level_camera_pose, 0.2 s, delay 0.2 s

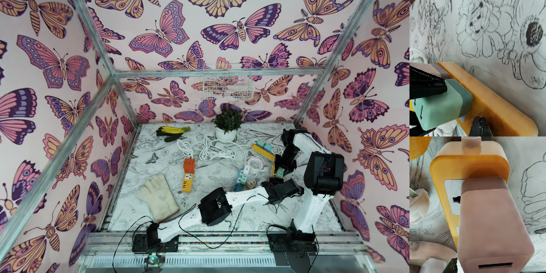R 389 829 432, -13 95 -27, 92 2 -38, 41. L 371 855 387, 40 66 63, 3 68 -73, 0. Camera 898, -1 77 64, 100 1 0
R597707358487595473592502462041 L593714347540566563503568427000

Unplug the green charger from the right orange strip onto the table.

R598708358489595472593500462040 L591718346537570561500566425000
